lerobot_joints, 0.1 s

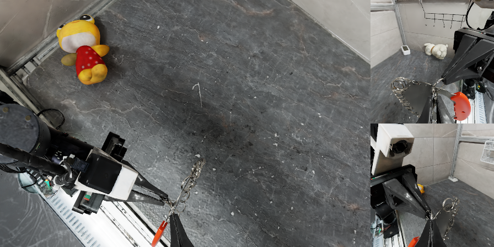R joints 76 46 49 -12 16 2, 119 -14 353, 49 86 -15, 87 -49 0, 1. L joints -64 43 50 -20 3 1, 125 34 340, 37 -90 -23, -92 -38 1, 9. Camera 145 -2 750, 19 18 -97, 70 -71 0
{"right_j1.pos": 76.4, "right_j2.pos": 46.1, "right_j3.pos": 49.4, "right_j4.pos": -12.3, "right_j5.pos": 15.8, "right_j6.pos": 2.2, "right_grip.pos": 1, "left_j1.pos": -64.1, "left_j2.pos": 42.5, "left_j3.pos": 49.9, "left_j4.pos": -19.7, "left_j5.pos": 3.2, "left_j6.pos": 1.1, "left_grip.pos": 9}

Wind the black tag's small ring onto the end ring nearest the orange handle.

{"right_j1.pos": 76.4, "right_j2.pos": 46.1, "right_j3.pos": 49.4, "right_j4.pos": -12.3, "right_j5.pos": 15.8, "right_j6.pos": 2.2, "right_grip.pos": 0, "left_j1.pos": -64.2, "left_j2.pos": 42.5, "left_j3.pos": 51.5, "left_j4.pos": -21.4, "left_j5.pos": 3.0, "left_j6.pos": 1.5, "left_grip.pos": 9}
